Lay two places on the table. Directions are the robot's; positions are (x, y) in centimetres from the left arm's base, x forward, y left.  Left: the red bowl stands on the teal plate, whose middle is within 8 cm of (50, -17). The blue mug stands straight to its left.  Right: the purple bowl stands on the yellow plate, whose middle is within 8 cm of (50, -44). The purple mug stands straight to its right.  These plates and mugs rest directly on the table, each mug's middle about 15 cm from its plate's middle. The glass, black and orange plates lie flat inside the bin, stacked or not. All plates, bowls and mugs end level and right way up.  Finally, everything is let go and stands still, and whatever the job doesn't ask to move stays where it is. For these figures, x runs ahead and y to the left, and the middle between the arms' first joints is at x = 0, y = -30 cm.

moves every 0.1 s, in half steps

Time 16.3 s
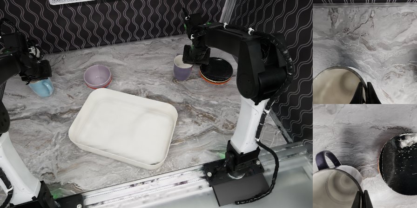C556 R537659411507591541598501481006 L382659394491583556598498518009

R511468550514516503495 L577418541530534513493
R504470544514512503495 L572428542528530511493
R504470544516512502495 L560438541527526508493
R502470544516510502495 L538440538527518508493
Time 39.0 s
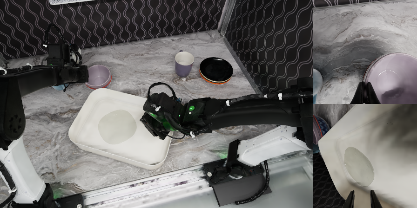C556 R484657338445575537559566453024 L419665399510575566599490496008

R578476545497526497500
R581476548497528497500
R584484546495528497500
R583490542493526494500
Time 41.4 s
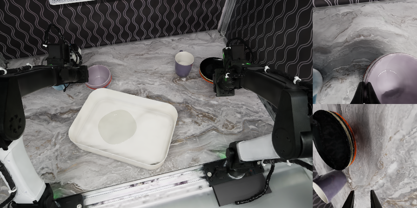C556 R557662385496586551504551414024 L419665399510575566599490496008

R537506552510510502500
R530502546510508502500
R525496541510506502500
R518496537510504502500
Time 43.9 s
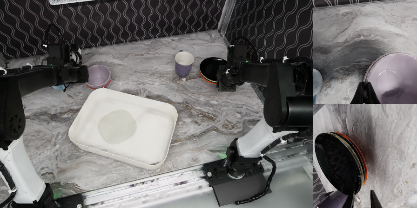C556 R564669396499585553497553415024 L419665399510575566599490496008

R501524506
R501516506
R500514508
R502514511
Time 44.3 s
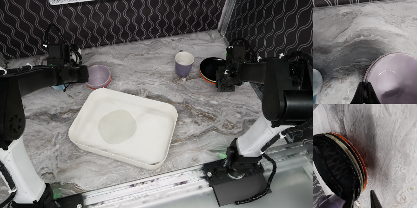C556 R564672397499585553497553415024 L419665399510575566599490496008

R502514511501500502500
R500508508
R501502506
hold
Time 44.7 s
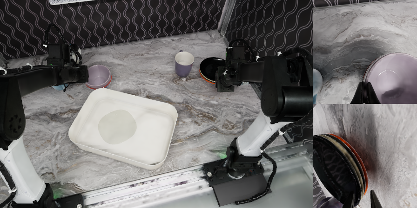C556 R564673398499584554497554416024 L419665399510575566599490496008

hold
hold
R499504498
R499504496
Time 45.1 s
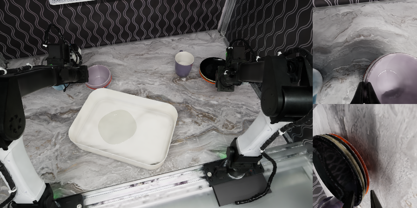C556 R564672399499584554497554416024 L419665399510575566599490496008

R499504496
R499504496
R499504496
R501504496
R501504496
R501504496
R499504496
R499504496
R499504496500500500476
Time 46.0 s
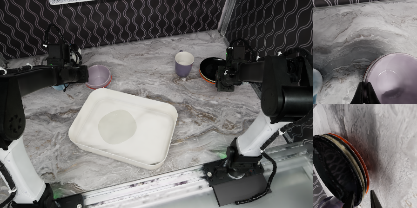C556 R564673399498584554497554416016 L419665399510575566599490496007

R499504496498500500476
R499502498498500500492
R499502496
R499502496
R499502496
R501502496
R501502496
R501502496
R499502496
R499502496
R501502496
R503502497
R501502496
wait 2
R501502496
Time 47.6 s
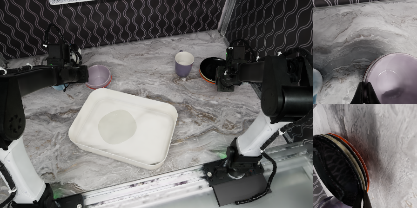C556 R564673399498584555497554416004 L419665399510575566599490496007

R501502496
hold
R502478500502500499497
R501454502506500499497
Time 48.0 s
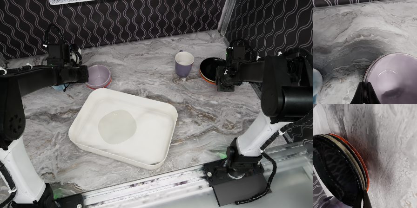C556 R564672398498585553496553415004 L419665399510575566599490496007

R501436502508500500497
R500420508513500499497
R501400515517496498497
R499382520523492499497
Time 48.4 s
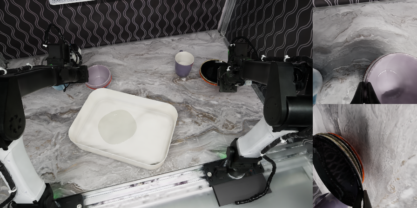C556 R564668392498588548497547412004 L419665399510575566599490496007

R501370504527482498497
R499366487529474499497
R483386469527468500497
R466406463525464500497
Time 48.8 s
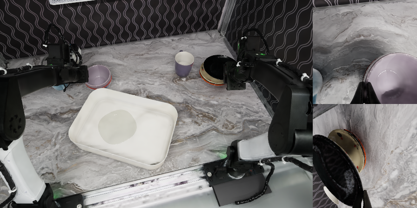C556 R564654385495586550504551414004 L419665399510575566599490496007

R443428464524458502497
R433446464522458501497
R424460464520458503497
R419466467519456505497
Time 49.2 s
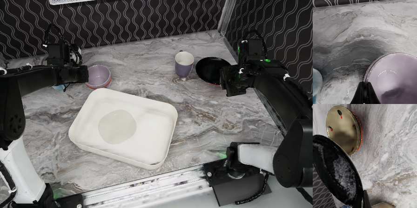C556 R556649374486585550519552417004 L419665399510575566599490496007

R421466469521458505497
R423466476521460505497
R421466477523460505497
R419466479523460507497
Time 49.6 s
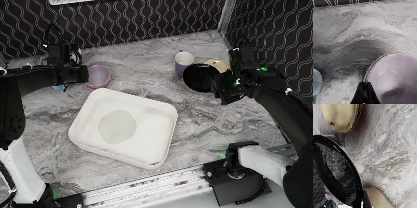C556 R545649365476585546534552422004 L419665399510575566599490496007

R422468482523462507497
R418468481521462509497
R416470480520462511497
R416472482520466511497
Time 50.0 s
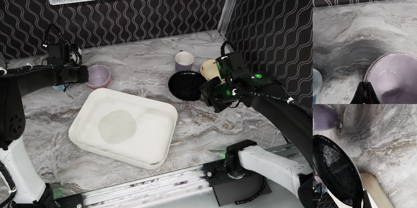C556 R533649356467585540549552430004 L419665399510575566599490496007

R416474482520468513497
R414474482518470512497
R413474484517472514497
R411476485517476514497
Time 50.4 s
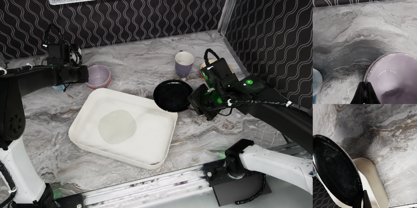C556 R523650347460586532562551441004 L419665399510575566599490496007

R409480485515478514497
R402482487515480516497
R398476490516482518497
R393470493517486523497
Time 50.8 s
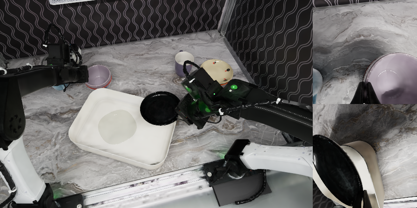C556 R512653338459588524573547450004 L419665399510575566599490496007

R391466493519488525497
R384462495518496527497
R380458496518502529497
R375454499517508531497
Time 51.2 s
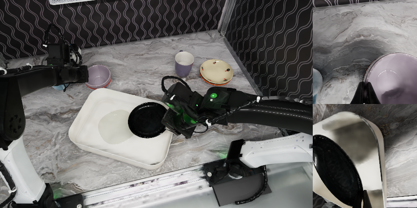C556 R503658331461590520579544456004 L419665399510575566599490496007

R367450506518512535497
R362452509518512537497
R370454513516512539497
R375470524514512538497
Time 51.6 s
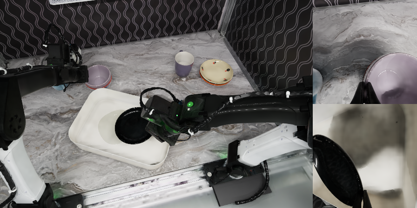C556 R491661327462590523579544457003 L419665399510575566599490496007

R377482535514510538497
R390478538514508536497
R397482535512506536497
R404478533514504538497
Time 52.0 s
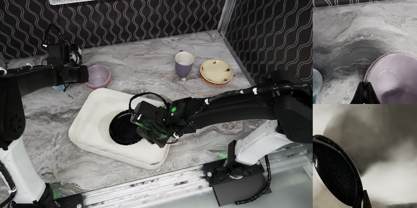C556 R484668329463590524578544455003 L419665399510575566599490496007

R406482531514504538497
R415482531512504536497
R428482528513504534497
R439480525511504531497
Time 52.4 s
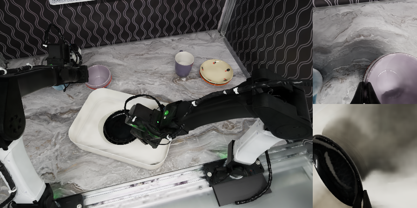C556 R478671331459587525575548455003 L419665399510575566599490496007

R450484519510502529497
R457486519509502525497
R461490516509502523497
R464494514508502520497
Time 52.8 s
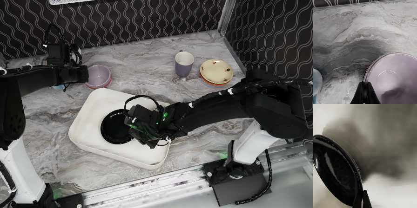C556 R476672331455585526573552456003 L419665399510575566599490496007

R468498513508502518497
R473496512507502516497
R477494509507502516497
R481494510505500514497
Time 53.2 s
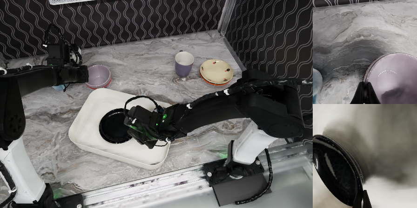C556 R474673332453584527572554456003 L419665399510575566599490496007

R482492508505500514497
R482492508504500511497
R482492506504500511497
R482492506504500511497
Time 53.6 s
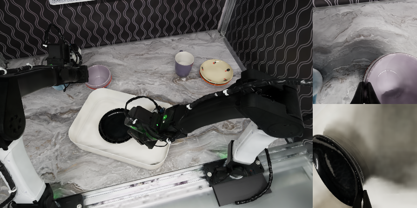C556 R474673332452583528571556456003 L419665399510575566599490496007

R484490507504500509497
R486490505503500507497
R488490506503500507497
R491490504503500505497
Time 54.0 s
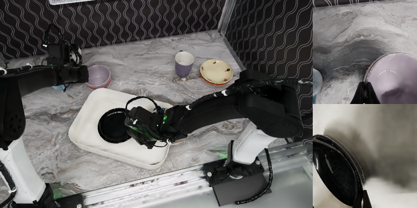C556 R473673332451582528570557457003 L419665399510575566599490496007

R491490504
R491490504
R491490504
R493490504
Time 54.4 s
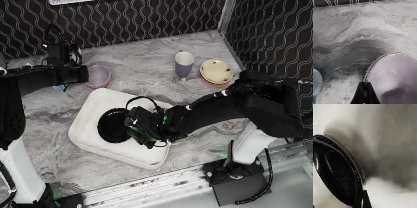C556 R473673333450582528570557457003 L419665399510575566599490496007

R493492503
R495492503
R495494503
R496494501
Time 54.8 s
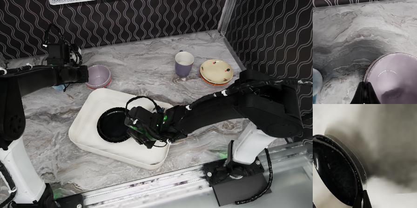C556 R472673333450582529569558457003 L419665399510575566599490496007

R496494501
R498494501
R496496501
R496496499
R496494499
R496496501
R498496501
R498496501
R496496499
R498496501500500502522
R498496501500500502522
R502500500500500500516
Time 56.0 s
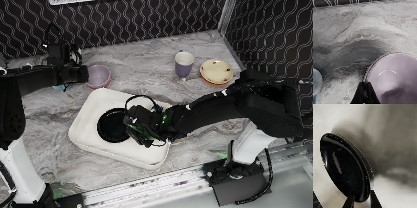C556 R470671334447579530567561458024 L419665399510575566599490496007

R511508496
R515512495497500493500
R515514495497500493500
R516486493499500498500
R516460492499500504500
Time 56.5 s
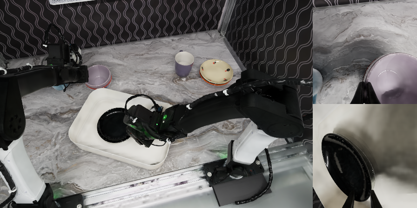C556 R471669334447579530567561458024 L419665399510575566599490496007

R519446490
R521450490
R533464498497506495500
R544468504496510493500
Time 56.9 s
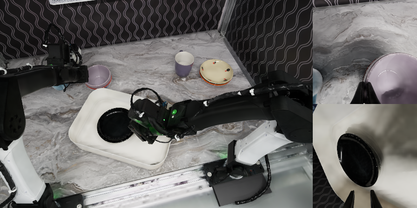C556 R474660333444577531564564458024 L419665399510575566599490496007

R559466520495516495500
R571466531495520495500
R564476532495518495500
R569488531496520493500
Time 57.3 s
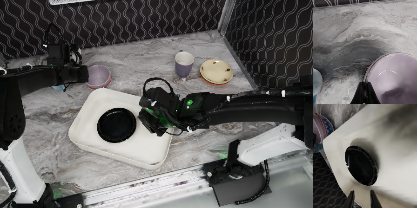C556 R482652338446576536560565453024 L419665399510575566599490496007

R573494531494520492500
R576498534494522492500
R582502536494524492500
R582510534492522490500
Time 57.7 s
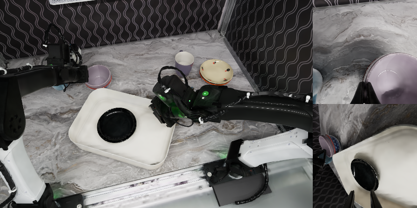C556 R492647346450575543552566446024 L419665399510575566599490496007

R585516532490522489500
R585520532490522489500
R584524528488520489500
R580526525488520491500
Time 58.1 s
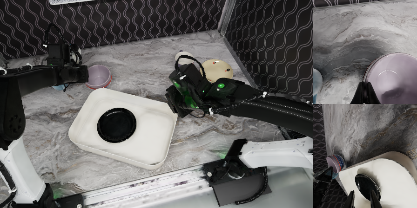C556 R506645356459576551543565438024 L419665399510575566599490496007

R578530527486520490500
R576534526486518490500
R572536525485518492500
R572540525485518492500
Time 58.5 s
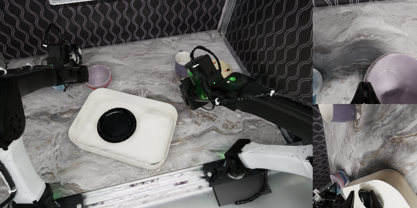C556 R519646364469578555534563430024 L419665399510575566599490496007

R570542525485518494500
R568544526485518494500
R565546528484518496500
R565548530484516496500
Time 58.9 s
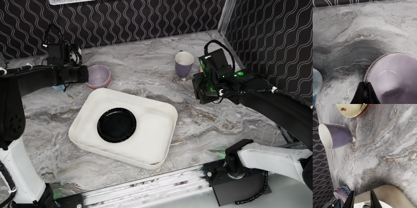C556 R532648371480580556524560424024 L419665399510575566599490496007

R563546531486516499500
R560542535490516500500
R557542538491516502500
R554540539493514503500
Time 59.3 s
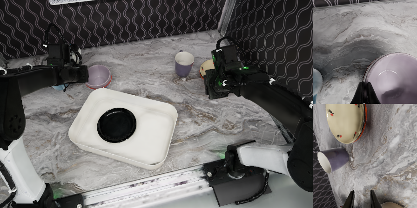C556 R545653377489583555514556418024 L419665399510575566599490496007

R554544541495514503500
R553544543497514503500
R552544543497514505500
R546546542497512505500
